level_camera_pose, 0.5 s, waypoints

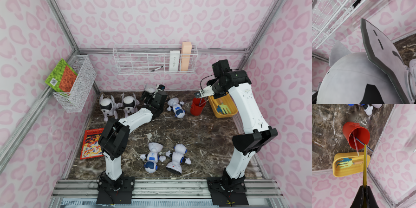R 313 569 535, 9 85 52, -30 -48 83, 6. L -50 672 599, -30 35 89, 79 62 2, 93. Camera 884, -1 79 62, 100 1 0
R578642384509585552470452583006 L488668400470535589579562502093

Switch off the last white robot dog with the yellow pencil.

R578643384509585552469453583000 L492668407463519591576563518052
